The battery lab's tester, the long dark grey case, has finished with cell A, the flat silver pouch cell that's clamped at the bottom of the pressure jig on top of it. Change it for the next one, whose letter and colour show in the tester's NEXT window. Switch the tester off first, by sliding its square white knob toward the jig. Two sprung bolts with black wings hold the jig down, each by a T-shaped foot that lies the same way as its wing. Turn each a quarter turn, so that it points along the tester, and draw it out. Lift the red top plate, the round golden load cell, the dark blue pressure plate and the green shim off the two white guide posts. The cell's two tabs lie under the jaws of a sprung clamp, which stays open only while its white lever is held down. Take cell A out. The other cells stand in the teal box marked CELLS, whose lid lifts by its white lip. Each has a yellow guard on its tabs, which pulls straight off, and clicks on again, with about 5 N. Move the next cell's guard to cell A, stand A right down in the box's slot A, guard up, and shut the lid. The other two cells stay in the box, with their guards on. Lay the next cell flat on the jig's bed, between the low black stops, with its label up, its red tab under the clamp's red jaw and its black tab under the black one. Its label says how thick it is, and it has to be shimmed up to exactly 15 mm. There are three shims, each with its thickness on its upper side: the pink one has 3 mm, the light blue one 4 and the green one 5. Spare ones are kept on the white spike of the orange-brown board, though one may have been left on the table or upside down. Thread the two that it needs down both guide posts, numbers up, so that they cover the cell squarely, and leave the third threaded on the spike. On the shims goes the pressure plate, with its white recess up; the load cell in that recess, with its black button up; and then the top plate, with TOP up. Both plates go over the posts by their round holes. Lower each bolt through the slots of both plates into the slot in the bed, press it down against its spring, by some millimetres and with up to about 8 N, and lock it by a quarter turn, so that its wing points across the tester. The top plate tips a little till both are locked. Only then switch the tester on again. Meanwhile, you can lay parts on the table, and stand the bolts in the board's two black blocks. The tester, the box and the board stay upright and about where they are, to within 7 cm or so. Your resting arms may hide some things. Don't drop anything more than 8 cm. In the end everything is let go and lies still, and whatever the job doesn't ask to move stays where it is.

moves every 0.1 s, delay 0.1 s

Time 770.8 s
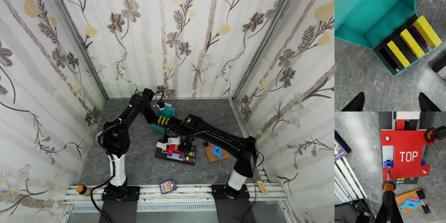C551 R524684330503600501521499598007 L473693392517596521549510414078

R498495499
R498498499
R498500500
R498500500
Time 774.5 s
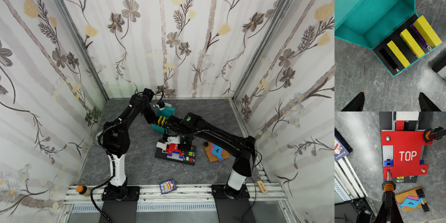C551 R523683331503600500521499598007 L473693392517596521549510414078

hold
hold
hold
hold
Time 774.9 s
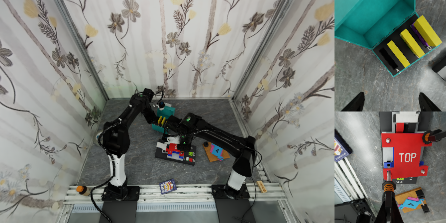C551 R523683331503600500521499598007 L473693392517596521549510414078

hold
R501498499
R501495499
R501493499
R501491499
R503491499
R503489499
R503490499
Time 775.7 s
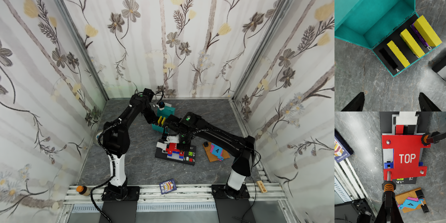C551 R522682331502600500521499598007 L473693392517596521549510414078

R504492498
R504494498
R504494498
R504494498
R504494498
R504494498
